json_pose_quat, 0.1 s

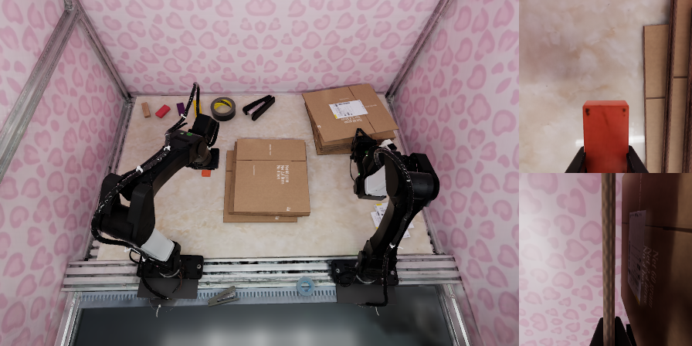R 475 -324 110, 100 -1 -8, -8 1 -100, 6. L 326 215 103, 32 0 -95, -1 -100 -1, 29. Camera -158 34 941, 48 0 -88, 3 -100 1
{"right": {"position": [0.475, -0.324, 0.110], "rotation": [0.479, -0.516, 0.523, -0.481], "gripper": 0.006}, "left": {"position": [0.326, 0.215, 0.103], "rotation": [0.003, -0.987, 0.004, -0.160], "gripper": 0.029}}

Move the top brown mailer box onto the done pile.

{"right": {"position": [0.491, -0.336, 0.108], "rotation": [0.462, -0.482, 0.541, -0.512], "gripper": 0.000}, "left": {"gripper": 0.012}}
